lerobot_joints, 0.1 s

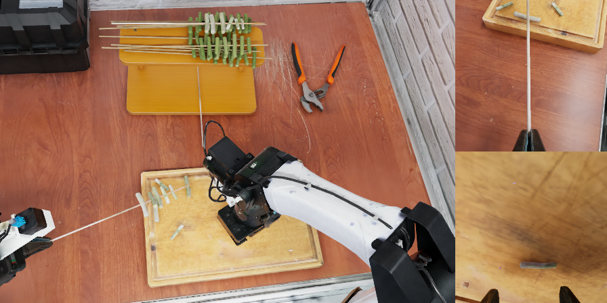R joints 41 94 59 -58 -1 8, 195 -133 54, -7 -2 -100, 53 -85 -2, 47. L joints 16 53 31 -61 45 81, 162 226 105, 27 -65 -71, -92 -38 0, 1. Camera -4 -5 872, 40 -11 -91, -5 -99 10
{"right_j1.pos": 41.2, "right_j2.pos": 94.1, "right_j3.pos": 58.9, "right_j4.pos": -58.2, "right_j5.pos": -1.1, "right_j6.pos": 8.3, "right_grip.pos": 53, "left_j1.pos": 16.4, "left_j2.pos": 53.1, "left_j3.pos": 30.6, "left_j4.pos": -61.0, "left_j5.pos": 44.8, "left_j6.pos": 81.1, "left_grip.pos": 1}

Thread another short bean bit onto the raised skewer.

{"right_j1.pos": 40.5, "right_j2.pos": 92.3, "right_j3.pos": 58.3, "right_j4.pos": -56.1, "right_j5.pos": 0.5, "right_j6.pos": 10.7, "right_grip.pos": 53, "left_j1.pos": 16.4, "left_j2.pos": 53.1, "left_j3.pos": 30.6, "left_j4.pos": -61.0, "left_j5.pos": 44.6, "left_j6.pos": 81.1, "left_grip.pos": 0}
